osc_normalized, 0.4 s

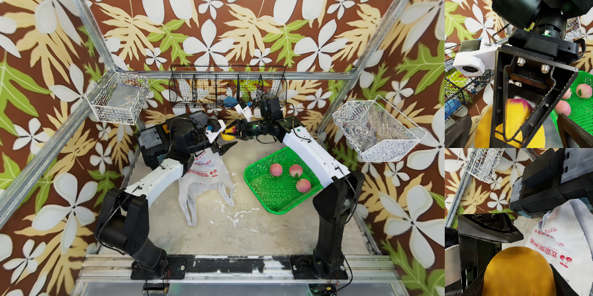R 426 38 315, 15 91 -39, 50 -41 -76, 56. L 421 37 323, 45 -89 -1, -84 -42 -34, 92. Camera -50 65 802, 63 0 -77, 0 -100 0

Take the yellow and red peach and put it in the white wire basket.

[0.000, 0.000, 0.000, 0.000, 0.000, 0.000, 0.68, 0.000, -0.001, -0.003, 0.000, 0.000, 0.000, -1.00]
